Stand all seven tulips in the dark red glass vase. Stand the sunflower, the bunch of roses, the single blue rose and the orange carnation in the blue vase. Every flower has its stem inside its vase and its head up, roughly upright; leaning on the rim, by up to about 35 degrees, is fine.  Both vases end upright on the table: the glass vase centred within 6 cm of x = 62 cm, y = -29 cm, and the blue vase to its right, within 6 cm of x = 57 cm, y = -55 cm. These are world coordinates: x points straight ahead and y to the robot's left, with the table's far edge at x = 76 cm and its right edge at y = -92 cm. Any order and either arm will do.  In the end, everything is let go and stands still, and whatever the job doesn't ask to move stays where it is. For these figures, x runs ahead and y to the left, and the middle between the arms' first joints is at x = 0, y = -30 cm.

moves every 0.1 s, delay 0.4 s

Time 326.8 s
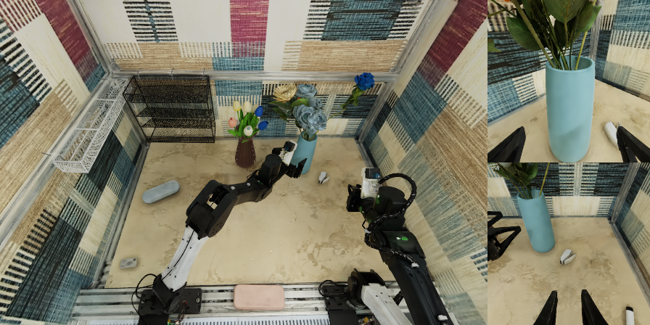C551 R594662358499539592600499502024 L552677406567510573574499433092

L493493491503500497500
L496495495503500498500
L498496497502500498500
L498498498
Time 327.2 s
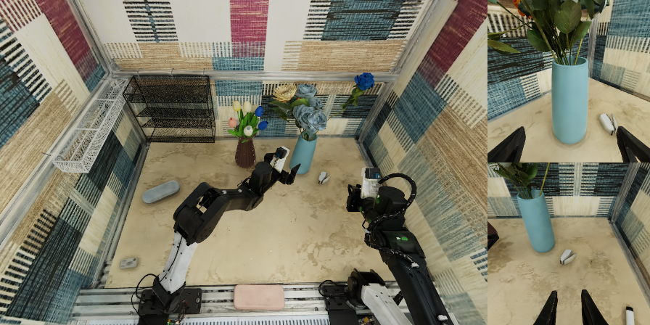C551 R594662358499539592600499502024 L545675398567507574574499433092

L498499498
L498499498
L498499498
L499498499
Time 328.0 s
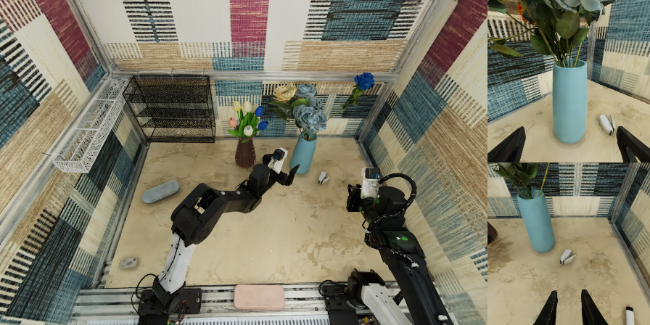C551 R594662358499539592600499502024 L544674397567504574574499433092

hold
hold
hold
hold
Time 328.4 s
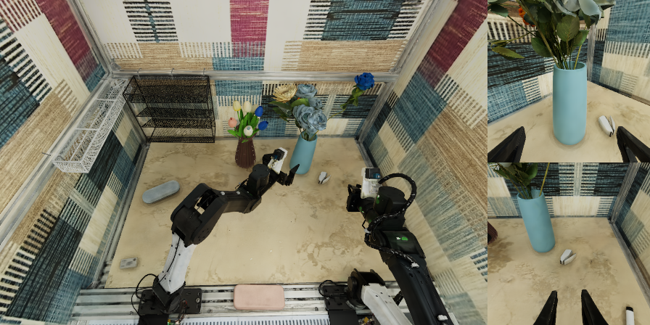C551 R594662358499539592600499502024 L544673396567503574574499433092

hold
hold
hold
hold
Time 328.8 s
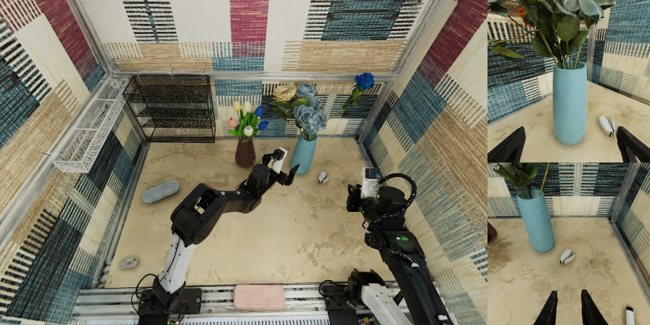C551 R594662358499539592600499502024 L544673396567503574574499433092

hold
hold
hold
hold
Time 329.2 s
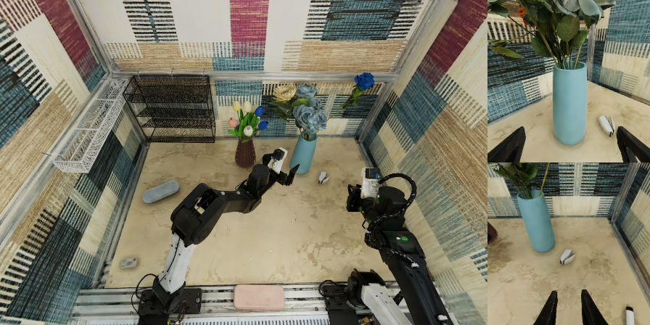C551 R594662358499539592600499502024 L544673396567503574574499433092

done
